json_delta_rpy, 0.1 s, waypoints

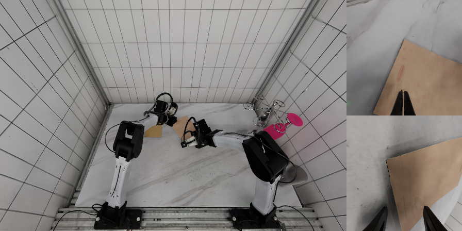R 411 -79 26, 50 19 -84, 78 33 54, 48. L 543 42 38, 39 -60 -70, -64 -72 26, 0. Camera -51 59 800, 65 0 -76, -1 -100 0

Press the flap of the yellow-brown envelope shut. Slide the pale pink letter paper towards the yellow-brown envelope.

{"right": {"position": {"x": 23.0, "y": 12.2, "z": 35.4}, "rotation": {"roll": 3.7, "pitch": -6.9, "yaw": -0.2}, "grip": 0.69}, "left": {"position": {"x": 6.0, "y": 19.0, "z": -14.3}, "rotation": {"roll": -0.7, "pitch": -2.2, "yaw": 1.8}}}
